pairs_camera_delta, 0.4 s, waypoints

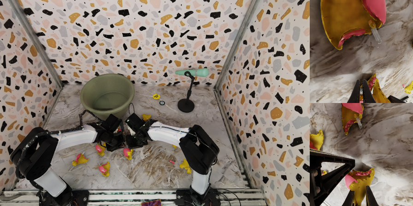R -125 228 870, -45 53 72, 85 -1 53, 16. L -174 235 901, 36 50 79, 85 -52 -7, 4. Camera 876, 3 -65 -76

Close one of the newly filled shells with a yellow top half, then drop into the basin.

R: position x=-8 y=+1 z=-11 rotation rx=-0.8 ry=-3.8 rz=+0.8 grip=+1 | L: position x=+0 y=-1 z=+3 rotation rx=+0.4 ry=+0.0 rz=-0.2 grip=-4
